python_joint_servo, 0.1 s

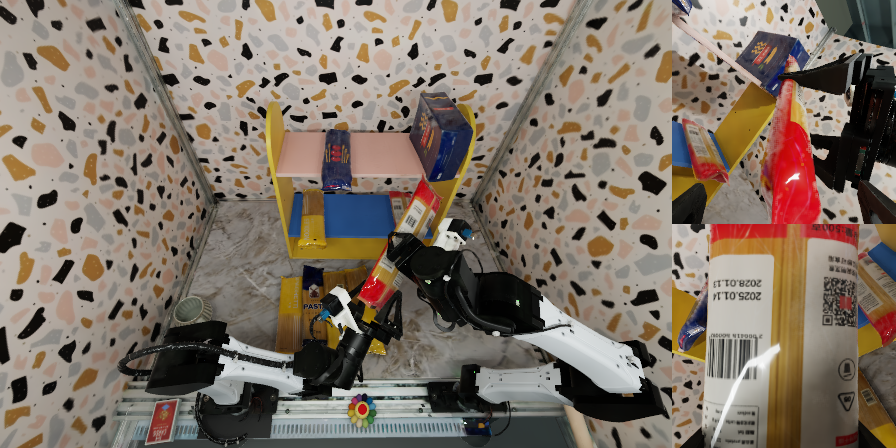R joints 67 67 87 -54 48 76, 224 -97 394, 90 21 -37, -12 -71 -70, 77. L joints -89 83 38 79 -53 -12, 142 -41 347, 81 -48 34, -58 -55 61, 94. Camera -126 59 880, 65 -2 -76, -1 -100 1
right.servo_j([1.161, 1.163, 1.519, -0.950, 0.844, 1.319])
right.gripper.move(0.077)
left.servo_j([-1.552, 1.444, 0.670, 1.371, -0.928, -0.204])
left.gripper.move(0.094)

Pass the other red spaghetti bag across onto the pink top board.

right.servo_j([1.158, 1.166, 1.516, -0.956, 0.829, 1.310])
right.gripper.move(0.037)
left.servo_j([-1.559, 1.449, 0.675, 1.371, -0.930, -0.203])
left.gripper.move(0.095)
